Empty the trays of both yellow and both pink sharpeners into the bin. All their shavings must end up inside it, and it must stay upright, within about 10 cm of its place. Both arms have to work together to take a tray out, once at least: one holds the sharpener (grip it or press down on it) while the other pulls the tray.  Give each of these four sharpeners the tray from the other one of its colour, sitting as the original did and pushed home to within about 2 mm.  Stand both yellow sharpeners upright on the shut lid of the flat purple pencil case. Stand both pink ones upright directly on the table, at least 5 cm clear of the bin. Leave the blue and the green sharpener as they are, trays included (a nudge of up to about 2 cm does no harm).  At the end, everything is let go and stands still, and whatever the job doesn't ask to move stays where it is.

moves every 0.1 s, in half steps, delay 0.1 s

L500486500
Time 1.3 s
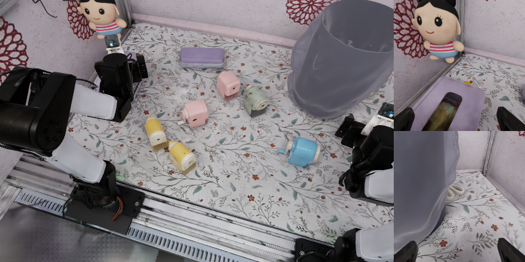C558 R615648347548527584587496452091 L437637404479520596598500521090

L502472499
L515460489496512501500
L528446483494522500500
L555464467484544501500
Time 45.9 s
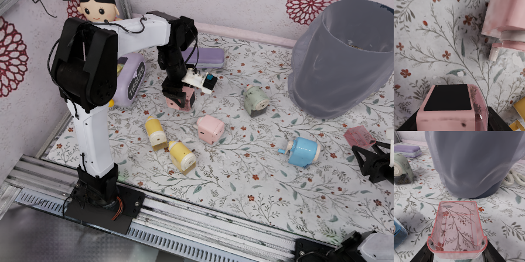C558 R608652332472536589596503528054 L483656377520598491464499407062

L483548499
L487550498
L486558496
L490554495497504503490
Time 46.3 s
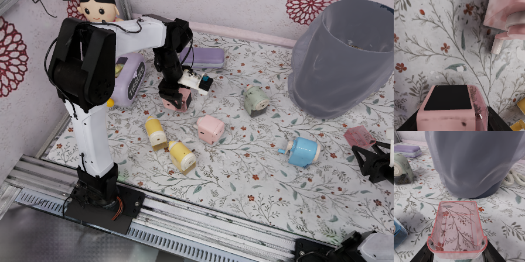C558 R608652332472536589596503528054 L480658377520598492465499406062

L494550495497506503490
L500544492496506501490
L497538490495504504490
L498534486495504504490
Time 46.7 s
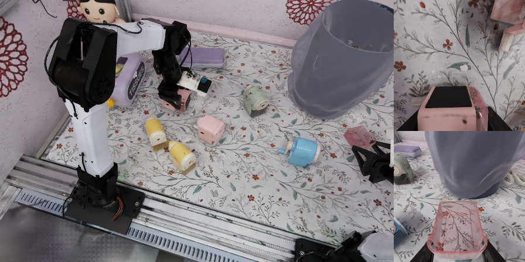C558 R608652332472536589596503528054 L479661379521598494464502407062

L498530486493504504490
L496528489493502504525
L498516492496502501525
L498512492496502501522
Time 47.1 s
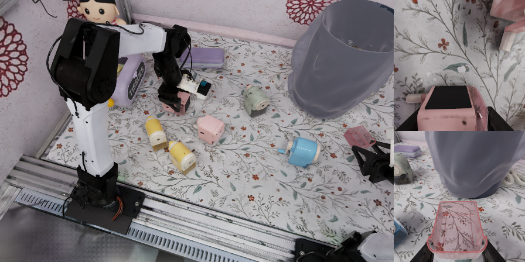C558 R608652332472536589596503528054 L479663378520598492463500407075

L498508494
L501488498
L502474499
L502440499
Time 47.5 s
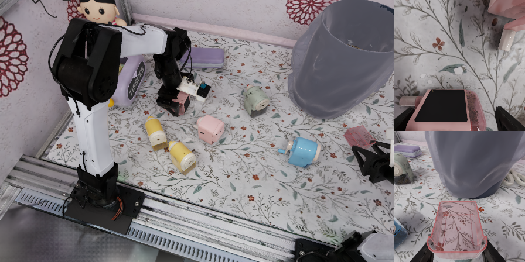C558 R608652332472536589596503528054 L479665377519598490463498407086

L502408501
L503392503502494499500
L499388496502488501500
L495412489500466506500
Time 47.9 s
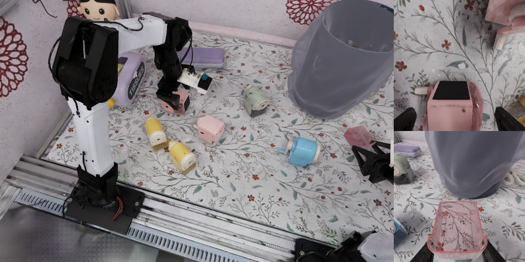C558 R608652332472536589596503528054 L480656379519598490463498407086

L492434488499444511500
L491458490499416517500
L489468499500392521500
L489472505503376524500
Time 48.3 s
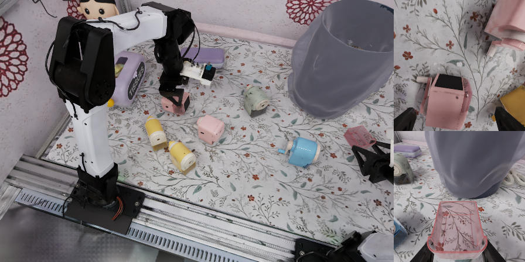C558 R608652332472536589596503528054 L481651377516598491486493401086

L486472509506366525500
L484472509504360526500
L485472511501358525500
L487472512496356522500
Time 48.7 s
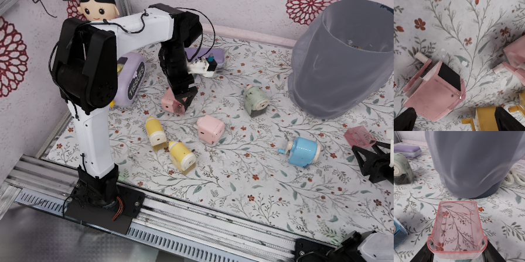C558 R608652332472536589596503528054 L482650376506600495544493410086

L487482512489356520500
L485492505483356520500
L485494500479358519500
L487490498477358515500
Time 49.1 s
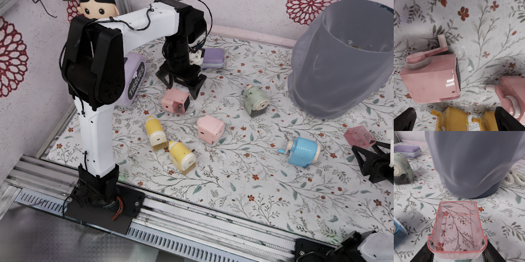C558 R608652332472536589596503528054 L484649378502600491589495455086

L487488500478356511500
L489488499478356505500
L492488500477358499500
L496490499477360494500
